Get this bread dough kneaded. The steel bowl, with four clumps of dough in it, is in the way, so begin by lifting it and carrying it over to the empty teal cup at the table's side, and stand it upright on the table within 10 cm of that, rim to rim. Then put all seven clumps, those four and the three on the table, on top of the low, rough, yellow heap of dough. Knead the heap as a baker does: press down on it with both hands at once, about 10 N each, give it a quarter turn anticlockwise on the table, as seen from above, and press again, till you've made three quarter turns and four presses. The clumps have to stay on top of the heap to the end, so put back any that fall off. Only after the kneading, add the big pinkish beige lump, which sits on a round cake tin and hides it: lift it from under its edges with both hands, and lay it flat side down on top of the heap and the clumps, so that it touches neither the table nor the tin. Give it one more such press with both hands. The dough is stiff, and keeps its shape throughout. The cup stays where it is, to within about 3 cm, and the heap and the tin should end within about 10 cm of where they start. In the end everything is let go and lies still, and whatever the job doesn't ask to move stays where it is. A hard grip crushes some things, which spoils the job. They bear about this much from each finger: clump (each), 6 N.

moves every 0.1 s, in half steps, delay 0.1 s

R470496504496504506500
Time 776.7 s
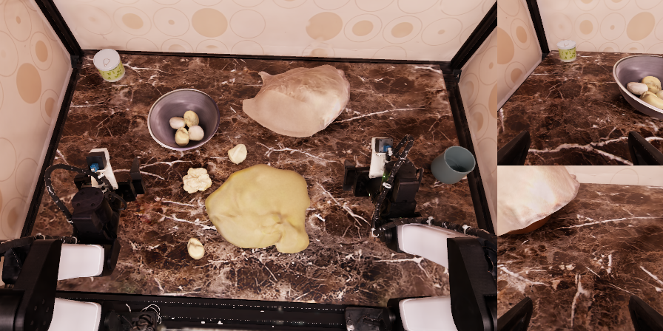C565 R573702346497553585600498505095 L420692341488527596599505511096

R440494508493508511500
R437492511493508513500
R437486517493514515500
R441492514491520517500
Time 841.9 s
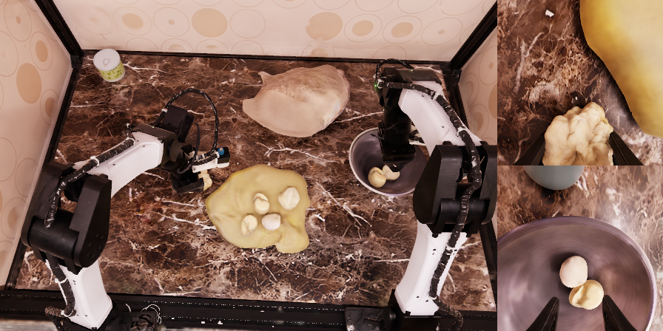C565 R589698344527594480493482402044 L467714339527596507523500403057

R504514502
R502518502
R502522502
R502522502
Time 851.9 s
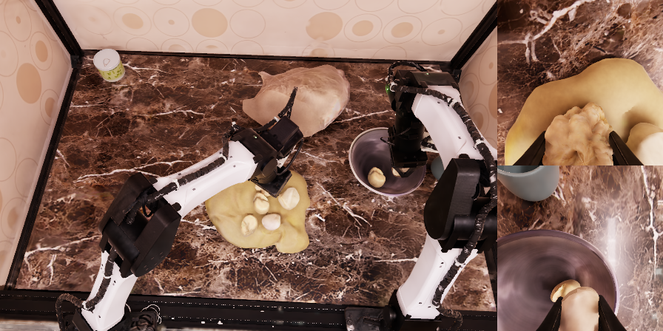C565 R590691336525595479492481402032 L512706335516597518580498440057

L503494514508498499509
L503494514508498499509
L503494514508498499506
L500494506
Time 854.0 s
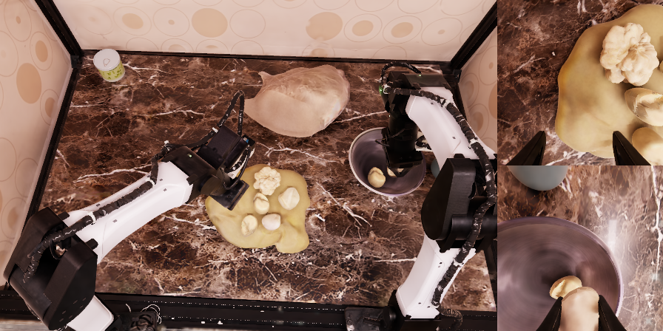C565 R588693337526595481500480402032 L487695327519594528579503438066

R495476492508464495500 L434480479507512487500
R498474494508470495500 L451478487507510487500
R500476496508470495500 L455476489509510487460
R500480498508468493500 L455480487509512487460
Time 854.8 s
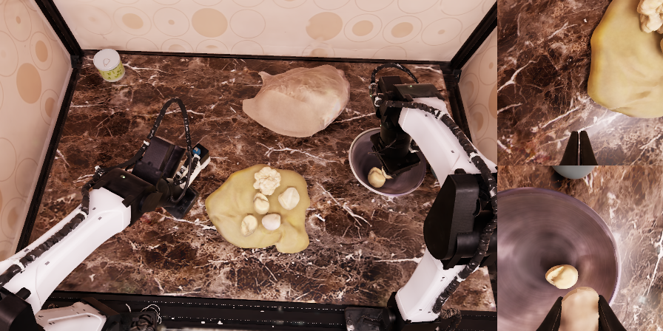C565 R584691336530595491527483405032 L464692321524591533577503437003

R496480496508464493500 L436484473507514487500
R498480496508470493500 L455482481505514490500
R498480498510468495500 L456486475505516490500
R498482500510466495500 L452490471503518490500
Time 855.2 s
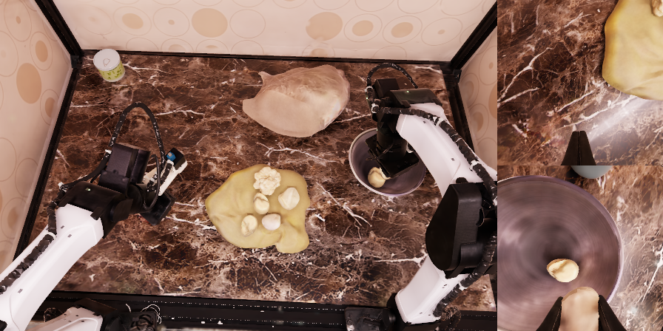C565 R582691335530595497540484410032 L454690319526589536577503436002

R496482498510464495500 L439492464503516490500
R490480499512456493500 L446488468503516490500
R486480499514450493500 L460488471503520490500
R476478496514444495500 L484492477501520490500
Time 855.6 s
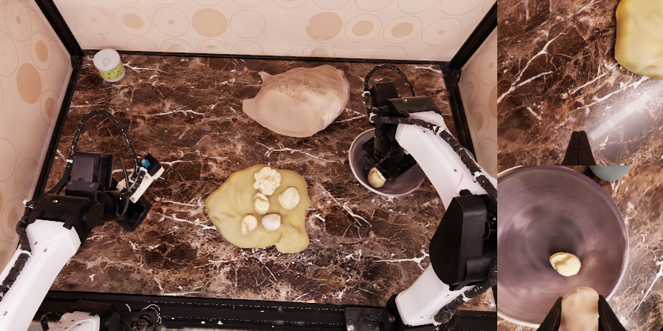C565 R580690334530595504555486418032 L442689315528588538577503436002

R466476496514442495500 L503494482501518492500
R447480490516446497500 L515494487501516492500
R434486481514450497500 L517494491501512492500
R436490478514458497500 L516492493501508490500
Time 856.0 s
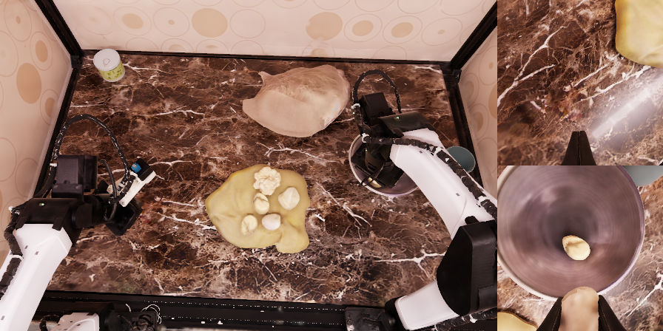C565 R572689331528595515575489435032 L439689314530588537574503433002

R436492477514460499500 L514494495501508490500
R436496475516460499500 L512494495499506492500
R446496480516466499500 L510496497500504494500
R443496484516466501500 L504498498
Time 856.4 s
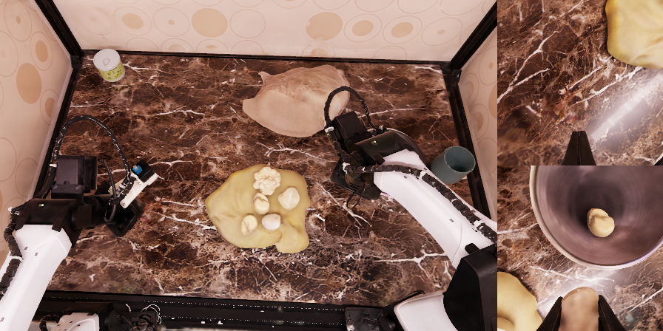C565 R560690325523595523588490454032 L441689313534587536571501430002

R437496488516464501500
R447496490516468501500
R441494492512468501500
R435494495510470499500
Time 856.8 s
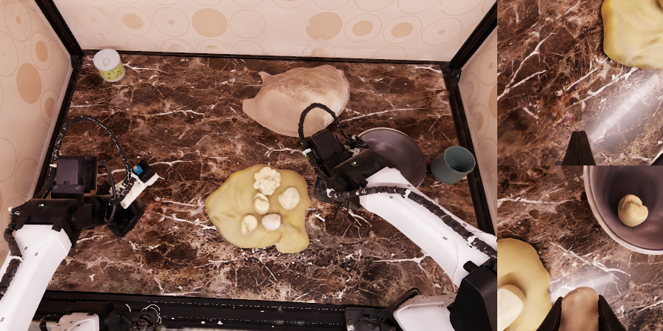C565 R550691321518594529595491471032 L441689312536586536571500429002

R425494495508468497500
R416496498506468498500
R414494504504470498500
R414492506504470498500
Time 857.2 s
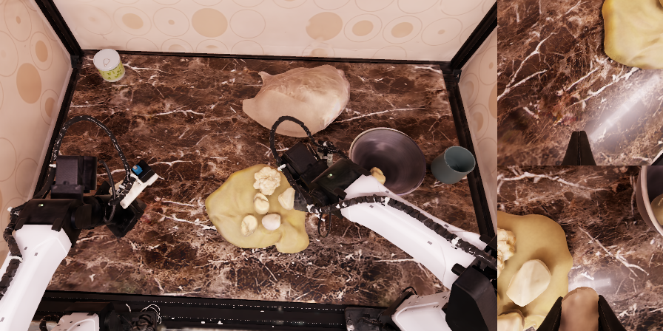C565 R537692318513594531599490488032 L441689313536586536571500430002

R440492508506478498500
R440492506504478498500
R434492507504476498500
R414492508502472498500
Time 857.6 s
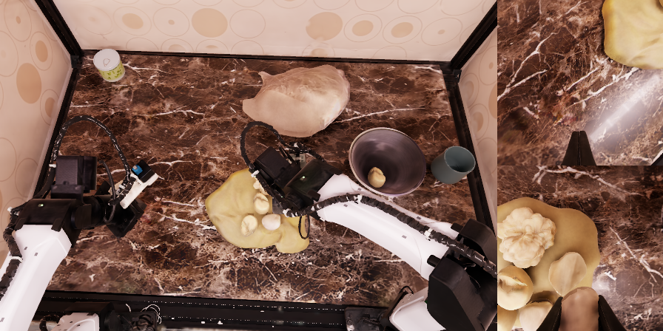C565 R526692318510594532599489500032 L441689313536586536571500430002

R438494506502476498500
R438494506502476496500
R436494503500472496500
R416494502500466496500
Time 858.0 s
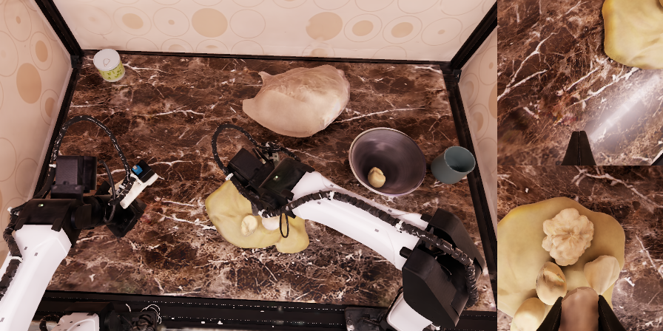C565 R514692319507594533598488513032 L441689313536586536571500430002

R438496500500474498500
R440500500498474496500
R438502500496472496500
R424502501496468496500
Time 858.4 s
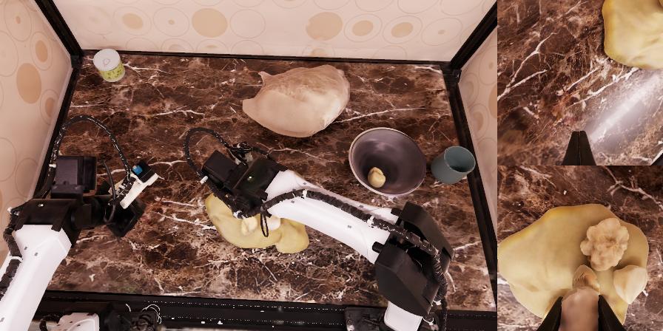C565 R503692319505594533596486526032 L441689313536586536571500430002

R444502498496474498500
R464516497498480498500
R482526499498484498500
R484526501498486498500
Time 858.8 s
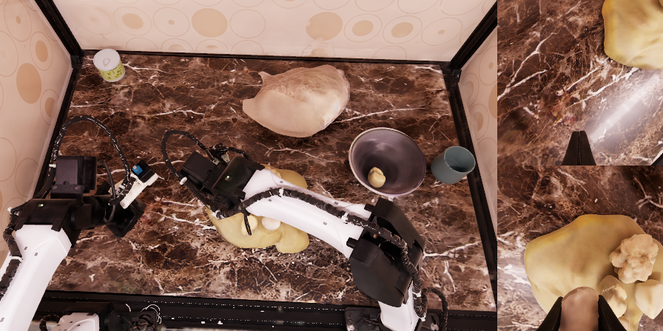C565 R494694319502595532592485537032 L441689313536586536571500430002

R490530501498490500500
R494528500500492502500
R496526502500494504500
R498522502
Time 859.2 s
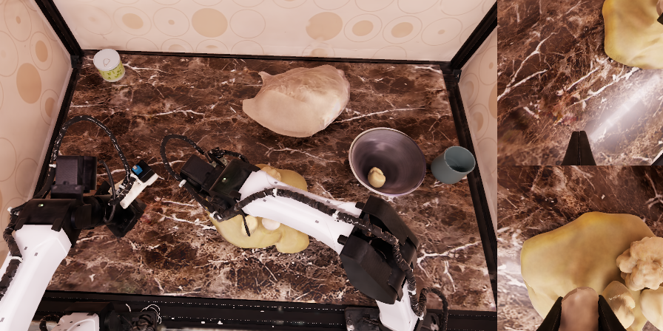C565 R494698319503595531590484540032 L441689313535586536571500430002

R496518504
R498518504
R502522504
R502522506
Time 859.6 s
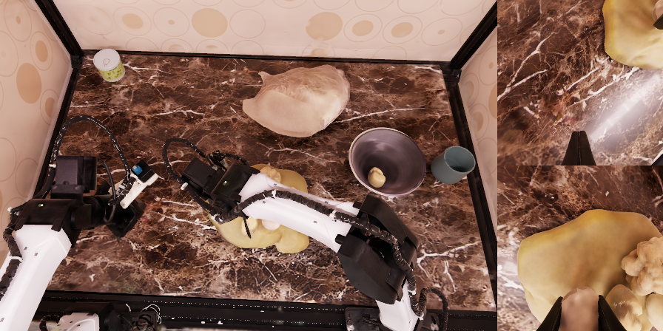C565 R494701319503595530590484541032 L441689313535586536571500430002

R502518506
R501510508
R501508508
R500506506
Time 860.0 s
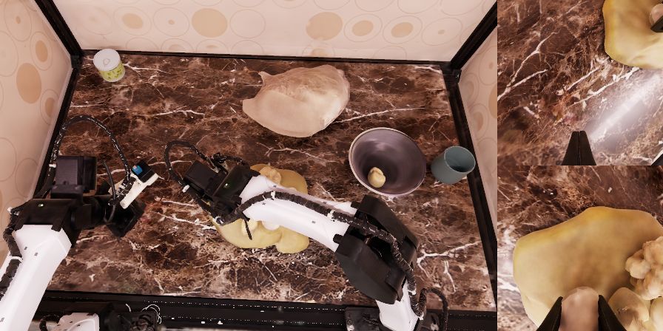C565 R494702318502595530590484542032 L441689313535586536571500430002

R500506506
R502506506
R502504504
hold
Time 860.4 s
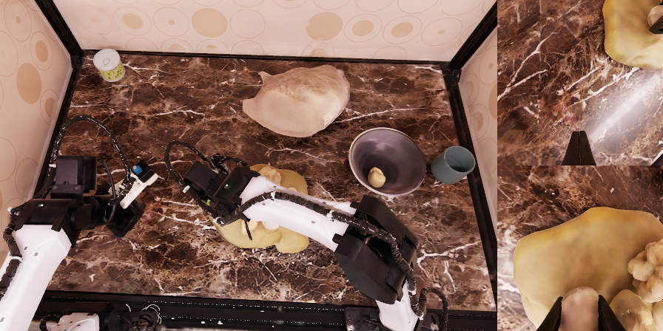C565 R494703318502595531589485542032 L441689313535586536571500430002

hold
R500496504
R500496502
R500496502
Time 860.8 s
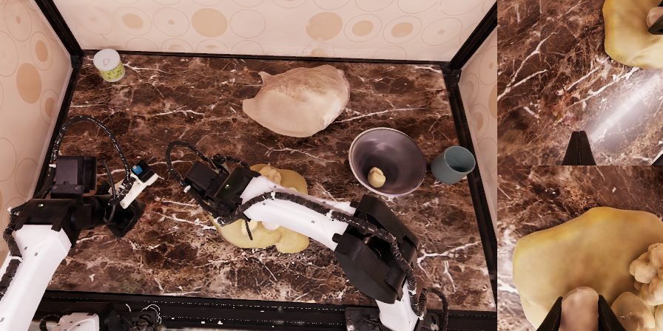C565 R494704319501595530589485543032 L441689313535586536571500430002

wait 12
R500498500502500500513
R500498500502500500513
R500496500502500500508
hold
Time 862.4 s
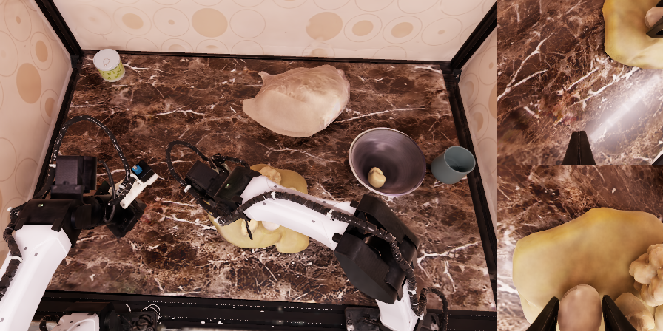C565 R494704319501595530589485543044 L441689313535586536571500430002

hold
hold
hold
hold
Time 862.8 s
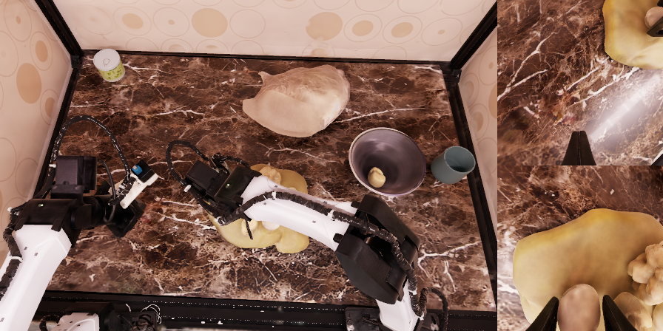C565 R494703319501595531589485543044 L441689313535586536571500430002

R495468490496502504500
R491434483491504511500
R503432490491504511500
R516442499493504511500
R545468509490502507500
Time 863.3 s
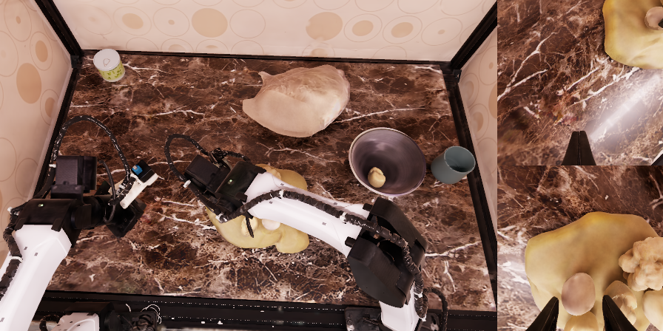C565 R494696319498595531590489542044 L441689313535586536571500430002

R568486519490500503500
R580496524488498501500
R553498512490496501500
R545494515492492503500
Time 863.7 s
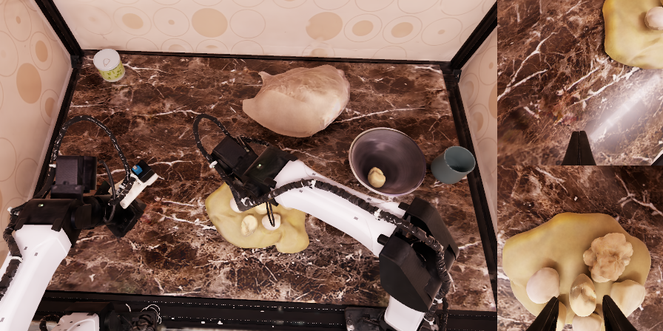C565 R505692323498596529592491537044 L441689313535586536571500430002

R549492517492492503500
R562492522492492503500
R545492519494494504500
R545492517492492505500
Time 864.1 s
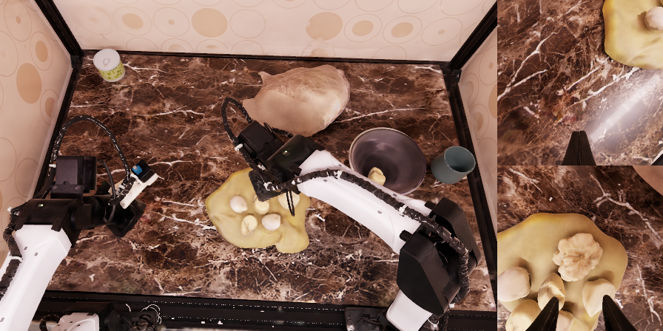C565 R516689328498596528593492537044 L441689313535586536571500430002

R547492519492490505500
R560492524490490505500
R545494517492492505500
R545494515492492505500
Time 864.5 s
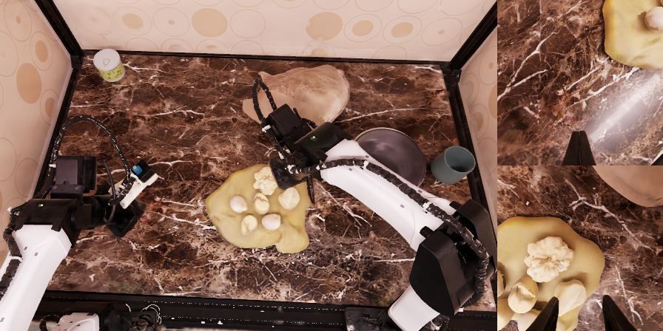C565 R526687333496596527593493536044 L441689313535586536571500430002

R547494513490490505500
R562492520488490505500
R547494515490492505500
R543490515492492507500
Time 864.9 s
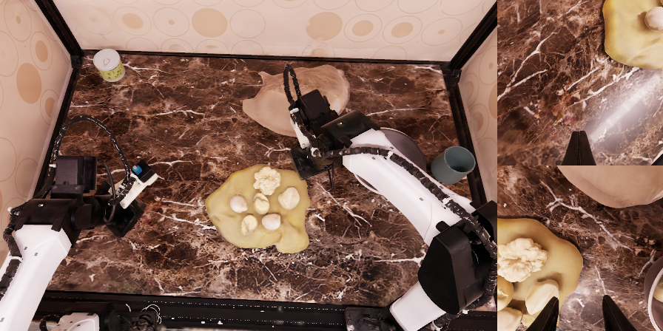C565 R536686337496597525593495536045 L441689313535586536571500430002

R541484519492490507500
R554478526493490509500
R540480523497492508500
R539488519495490508500
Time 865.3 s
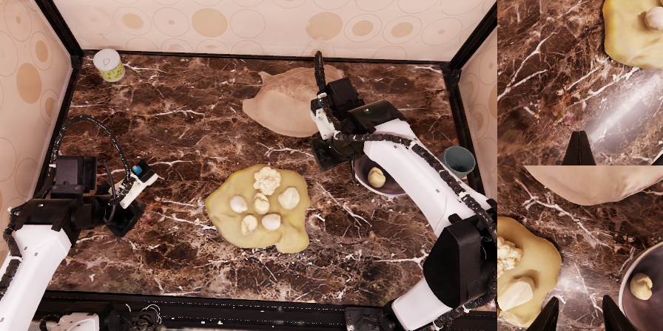C565 R547684341496597523594496535045 L441689313535586536571500430002

R543494517493488509500
R558492522493490509500
R544494521495492508500
R539510511491492511500
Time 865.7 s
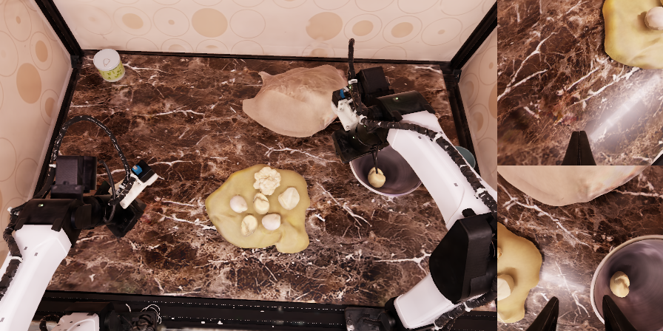C565 R558682345495597523594497534045 L441689313535586536571500430002

R542522505487490515500
R556530504485492517500
R542530503487494515500
R531542492485492517500
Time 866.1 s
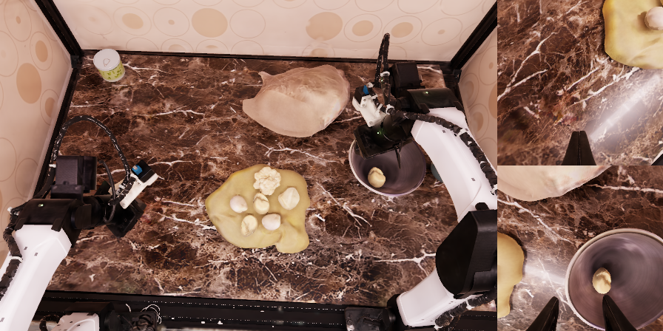C565 R569682346492597521594501533045 L441689313535586536571500430002

R527552482485492521500
R534564473484494525500
R529556480486496523500
R515548489489494521500
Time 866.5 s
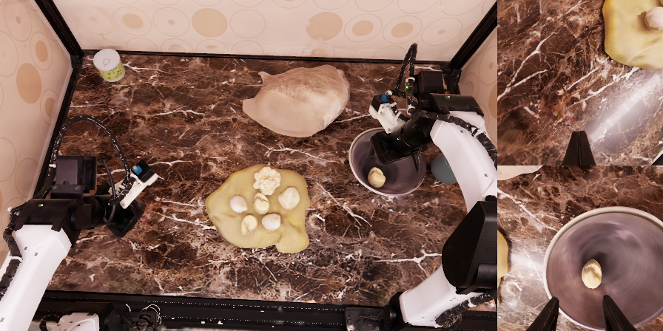C565 R578687342487598516595508531045 L441689313535586536571500430002

R506546494493492519500
R503548492491492519500
R503546492491494519500
R504540496493496517500
